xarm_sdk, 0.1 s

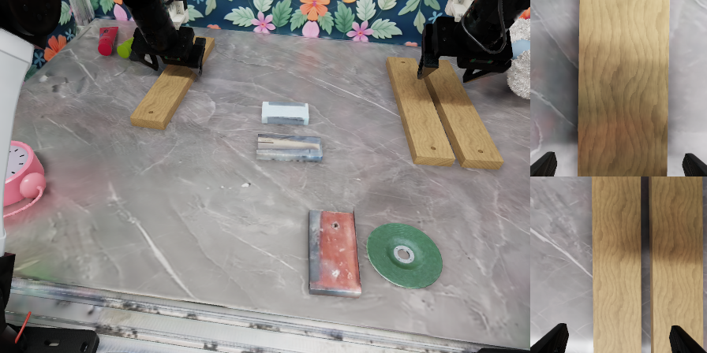R 436 -256 112, 42 -2 -91, -6 -100 -1, 72. L 563 228 29, 43 -6 -90, -14 -99 0, 93. Camera -104 28 419, 69 1 -73, 4 -100 2
right.set_servo_cartesian([435.6, -255.7, 112.2, -179.5, -24.6, -3.6])
right.set_gripper_position(661)
left.set_servo_cartesian([562.7, 227.7, 29.0, -179.8, -25.7, -8.4])
left.set_gripper_position(845)

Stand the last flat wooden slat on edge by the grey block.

right.set_servo_cartesian([431.4, -254.1, 117.6, -179.5, -24.7, -3.3])
right.set_gripper_position(655)
left.set_servo_cartesian([560.9, 227.9, 19.7, -179.8, -24.7, -8.3])
left.set_gripper_position(850)
